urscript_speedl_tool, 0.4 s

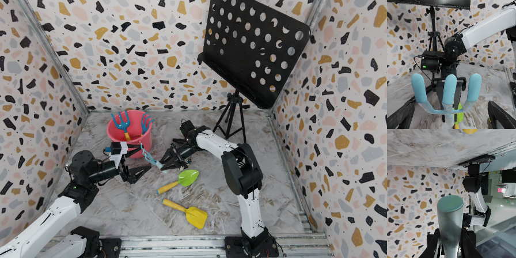R -119 714 402, -84 29 -46, 47 -2 -88, 22. L -171 603 373, 90 3 43, 43 -2 -90, 91. Camera 881, 1 76 64, 100 -1 0

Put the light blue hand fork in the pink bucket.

speedl(in_tool([0.003, 0.000, 0.001, 0.00, 0.00, 0.01]), a=5) # right
rq_move(255) # right
speedl(in_tool([-0.001, -0.001, 0.012, -0.01, 0.00, 0.00]), a=5) # left
rq_move(0) # left
